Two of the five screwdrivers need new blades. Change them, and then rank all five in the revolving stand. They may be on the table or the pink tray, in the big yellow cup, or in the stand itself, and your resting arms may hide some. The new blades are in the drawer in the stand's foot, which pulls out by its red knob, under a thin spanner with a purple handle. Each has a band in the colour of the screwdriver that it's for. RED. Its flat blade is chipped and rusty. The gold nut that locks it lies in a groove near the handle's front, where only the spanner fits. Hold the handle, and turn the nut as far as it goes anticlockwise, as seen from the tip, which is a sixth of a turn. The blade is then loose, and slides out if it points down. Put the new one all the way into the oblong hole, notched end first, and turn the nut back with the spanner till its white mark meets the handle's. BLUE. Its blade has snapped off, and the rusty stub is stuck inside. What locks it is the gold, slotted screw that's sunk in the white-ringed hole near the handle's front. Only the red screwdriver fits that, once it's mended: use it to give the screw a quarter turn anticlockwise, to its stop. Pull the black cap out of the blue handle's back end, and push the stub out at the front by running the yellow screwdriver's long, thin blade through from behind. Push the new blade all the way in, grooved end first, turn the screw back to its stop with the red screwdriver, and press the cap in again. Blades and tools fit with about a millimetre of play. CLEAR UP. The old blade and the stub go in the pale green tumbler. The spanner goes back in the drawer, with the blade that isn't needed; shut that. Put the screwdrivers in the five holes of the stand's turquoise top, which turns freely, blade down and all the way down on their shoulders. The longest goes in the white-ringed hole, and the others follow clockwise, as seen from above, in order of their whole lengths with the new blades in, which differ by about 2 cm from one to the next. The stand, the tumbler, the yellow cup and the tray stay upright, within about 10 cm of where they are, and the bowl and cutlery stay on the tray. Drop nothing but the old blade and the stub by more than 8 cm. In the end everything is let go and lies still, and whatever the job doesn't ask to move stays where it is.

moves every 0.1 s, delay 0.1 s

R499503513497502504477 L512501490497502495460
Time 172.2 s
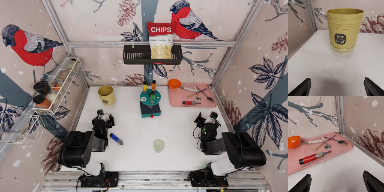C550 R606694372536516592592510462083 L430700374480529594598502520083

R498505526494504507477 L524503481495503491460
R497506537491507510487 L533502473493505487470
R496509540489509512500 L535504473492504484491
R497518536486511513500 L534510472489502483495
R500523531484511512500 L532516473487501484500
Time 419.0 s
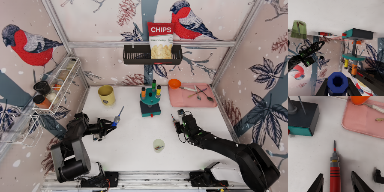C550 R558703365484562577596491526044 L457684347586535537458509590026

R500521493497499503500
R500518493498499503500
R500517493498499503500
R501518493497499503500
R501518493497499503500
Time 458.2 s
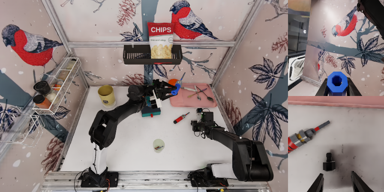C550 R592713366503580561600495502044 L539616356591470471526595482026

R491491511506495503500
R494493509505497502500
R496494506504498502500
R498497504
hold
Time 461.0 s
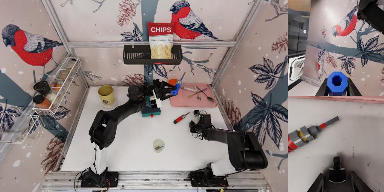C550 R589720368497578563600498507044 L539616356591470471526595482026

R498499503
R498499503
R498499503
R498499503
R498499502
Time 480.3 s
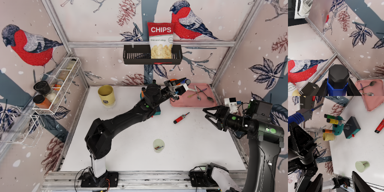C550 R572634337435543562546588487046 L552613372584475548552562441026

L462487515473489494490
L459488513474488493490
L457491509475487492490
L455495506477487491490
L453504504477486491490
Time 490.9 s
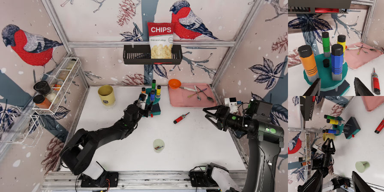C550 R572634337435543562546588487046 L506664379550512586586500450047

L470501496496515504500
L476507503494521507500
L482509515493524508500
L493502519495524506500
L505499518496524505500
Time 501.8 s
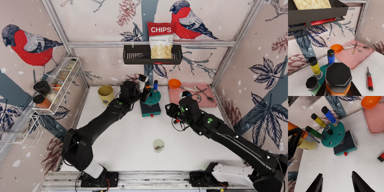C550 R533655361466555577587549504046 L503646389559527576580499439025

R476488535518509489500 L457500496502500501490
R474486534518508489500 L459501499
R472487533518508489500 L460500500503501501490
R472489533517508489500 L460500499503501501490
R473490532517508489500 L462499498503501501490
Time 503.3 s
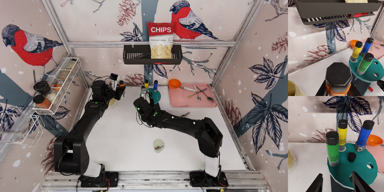C550 R501666388495532595600499505046 L468650396551528581585498447025

R498492517506505500500 L501494495503502500490
R499494515506505500500 L501494498
R500494516505505501500 L500497500
R501495516505505501500
R502494517505505501500
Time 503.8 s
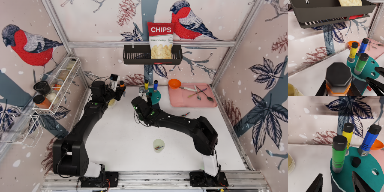C550 R498667392497529596600495505046 L469648394553526580583500445026

R502494515504505501500
R503493512504505502500
R503493509504504502500
R504494507503504502500
R504494507503504502500
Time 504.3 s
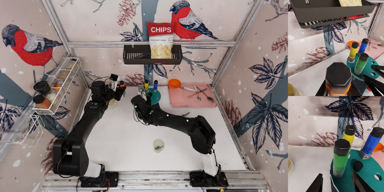C550 R497667394497528596600495505046 L469648394553526580583500445026

R504495507503504502500
R504495506503504502500
R502497504502503502500
R501498502
hold
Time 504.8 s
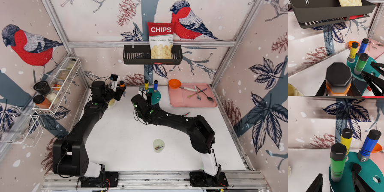C550 R498665396500526597600496501046 L469648394553526580583500445026

hold
hold
hold
R500502507
R500502512500499500500
R500503512
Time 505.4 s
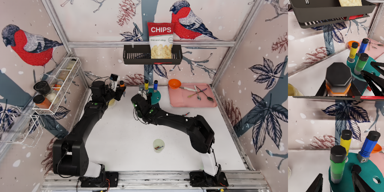C550 R499665397501525597600497500046 L469648394553526580583500445026

R499504511
R496504509499496500500
R495503509499496500500
R495503506499496500500
R495503506499496499500
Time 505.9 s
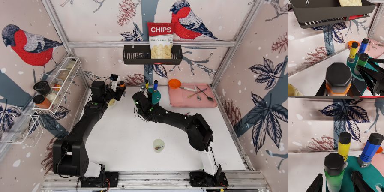C550 R500666402502525597600497499046 L469648394553526580583500445026

R494503506499496499500
R494504508499496499500
R495504507499497499500
R496503504499497499500
R495502501499497499500
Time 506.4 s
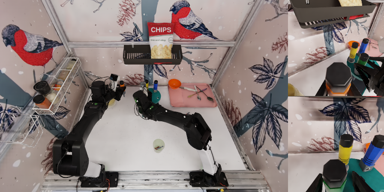C550 R500667404502525597600497499046 L468648394553526581583500445026

R495502499499497499500
R495502499499497499500
R495502499499497499500
R496503499499497499500
R497502499499498499460
R498502499500498500460
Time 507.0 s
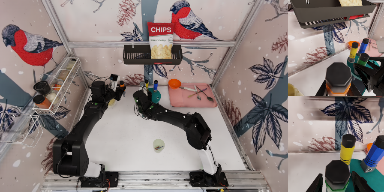C550 R499667404499525597600497502026 L468648394553526581583500445026

R499501499500499500474
R501502500500500499475
R501502500500501500475
R501502500500501500475
R501502500
R501502500
R501502500
R501502500
hold
R501501500
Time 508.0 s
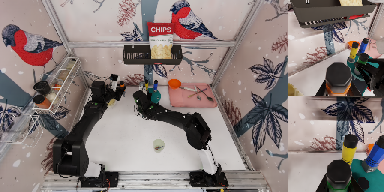C550 R498667404498525597600497503026 L468648395553526581583500445026

R501501500
R501501500
R502501500
R501501500
R501501499
hold
R501501500
R501497500
R501492499
R500485499
R501478499
R501464499
R500452499
R500443498
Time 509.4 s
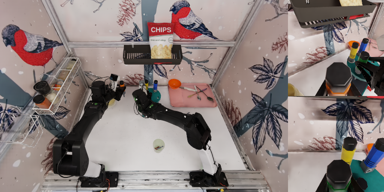C550 R498662404499527596600496502026 L468648395553526581583500445026

R501442497
R502448496
R502453496
R504462496499498497490
R506471496498498497490
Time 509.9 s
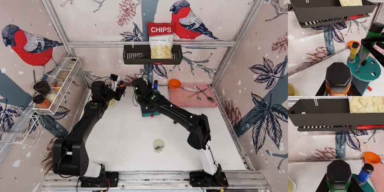C550 R499641405500523597600500500026 L468648395553526581583500445026

R518479492497498496490
R528478489498498497490
R536474486499497499490
R547468487502497502490
R550463489504496505490
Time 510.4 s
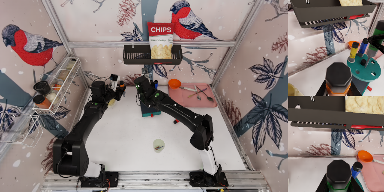C550 R508643403503530595600491500026 L468648395553526581583500445026

R546466491506496506490
R532476496506495506490
R519485499506494506490
R510490500506494505490
R506489500506494505490
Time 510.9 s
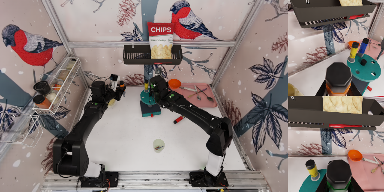C550 R523645402503531595600491499026 L468648395553526581583500445026

R504480499507495506490
R503474497507495507490
R501475496507496507490
R501478495506496506490
R500481496506496506490
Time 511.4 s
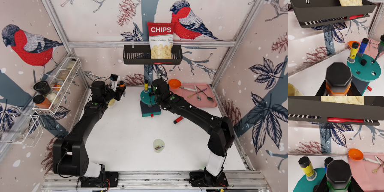C550 R524647403502530595600492500026 L468648395553526581583500445026

R501484496505496505490
R500486496504496505490
R499486496503496504490
R498486495503496504490
R498487495503496504490
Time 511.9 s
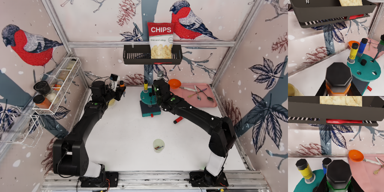C550 R525647404502527596600493500026 L468648395553526581583500445026

R498486495502496504490
R498487495502496503490
R498486495502496503490
R500486495502497503490
R501485496502498503490
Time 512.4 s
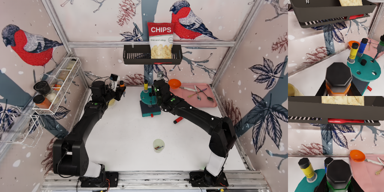C550 R524647403499527596600495503026 L468648395553526581583500445026

R501487497502499502490
R501493499
R500498501
hold
hold
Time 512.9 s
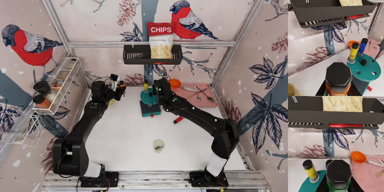C550 R524644402497526597600497504026 L468648395553526581583500445026

R500504503500496502490
R501507506501491503490
R501511505501492503490
R499510503502494503490
R495510500502496502490
R496517500502497501490
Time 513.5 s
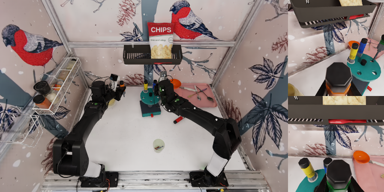C550 R525648404491527596600499509026 L468648395553526581583500445026

R497519500
R497518500
R498516501
R498508502
R498508502
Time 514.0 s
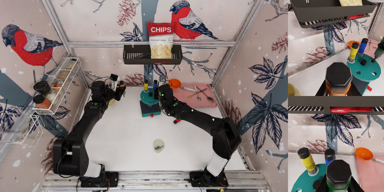C550 R525656403489527596599500511026 L468648395553526581583500445026

R497509502
R498512502
R498514502
R498515503
R497516503
